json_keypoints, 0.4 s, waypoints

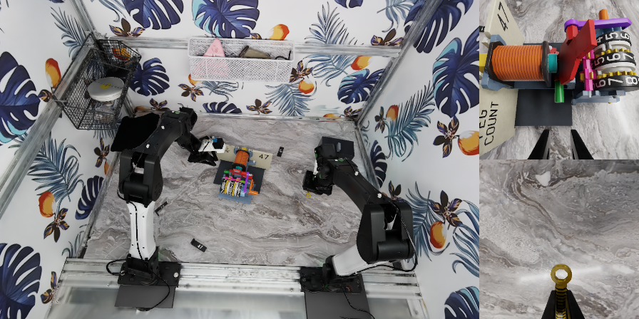R 313 -258 85, 23 9 -97, -23 -96 -14, 9. L 387 116 139, -12 -64 -76, -98 20 -1, 19. Camera -144 17 936, 56 0 -83, 3 -100 2
{"right": {"points": [285.0, -268.5, 201.3, 316.1, -244.0, 87.0, 309.5, -272.4, 83.0]}, "left": {"points": [401.5, 193.1, 230.1, 367.9, 120.0, 139.0, 406.0, 112.4, 139.3]}}

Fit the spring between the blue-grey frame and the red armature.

{"right": {"points": [293.5, -236.9, 218.8, 323.9, -216.4, 104.1, 319.4, -235.6, 101.2]}, "left": {"points": [386.5, 178.4, 249.4, 366.0, 110.0, 150.0, 413.3, 102.9, 156.9]}}
